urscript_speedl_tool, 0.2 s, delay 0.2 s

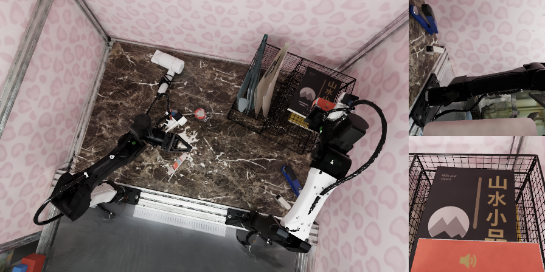R 414 732 215, 30 60 75, 93 1 -38, 81. L -63 825 100, 94 8 -34, 2 -99 -16, 78. Camera 1068, 0 98 18, 100 0 0

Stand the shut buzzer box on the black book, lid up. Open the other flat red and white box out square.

speedl(in_tool([0.047, -0.009, 0.111, -0.02, 0.05, -0.03]), a=5) # right
rq_move(69) # right
speedl(in_tool([0.000, 0.000, 0.000, 0.00, 0.00, 0.00]), a=5) # left
rq_move(78) # left
